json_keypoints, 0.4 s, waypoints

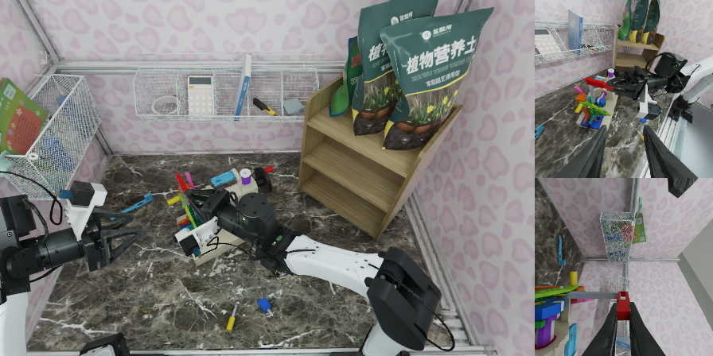R 296 121 318, 51 86 4, -2 -3 100, 15. L 186 206 374, 55 -76 -35, -76 -63 17, 45. Camera -122 -55 879, 64 0 -77, -1 -100 -1
{"right": {"points": [235.2, 17.7, 313.5, 296.3, 121.6, 300.5, 295.5, 120.6, 335.3]}, "left": {"points": [119.5, 296.8, 415.9, 160.9, 185.3, 379.7, 210.2, 226.1, 368.7]}}

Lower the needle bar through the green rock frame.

{"right": {"points": [235.2, 18.8, 290.8, 296.9, 121.9, 282.9, 296.7, 121.6, 302.9]}, "left": {"points": [119.5, 296.7, 415.9, 160.8, 185.1, 379.8, 210.3, 226.2, 368.6]}}
